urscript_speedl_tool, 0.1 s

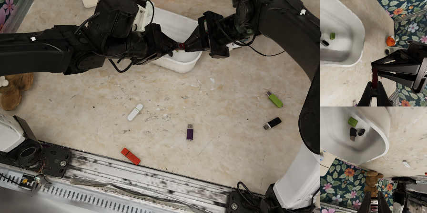R 76 582 421, -69 71 14, 13 31 -94, 10. L 28 559 406, 79 50 35, 58 -80 -17, 9. Camera 733, 0 92 40, 100 0 0

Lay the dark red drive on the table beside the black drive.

speedl(in_tool([0.000, 0.000, 0.000, 0.00, 0.00, 0.00]), a=5) # right
rq_move(255) # right
speedl(in_tool([0.001, -0.004, 0.003, 0.00, 0.00, 0.00]), a=5) # left
rq_move(255) # left
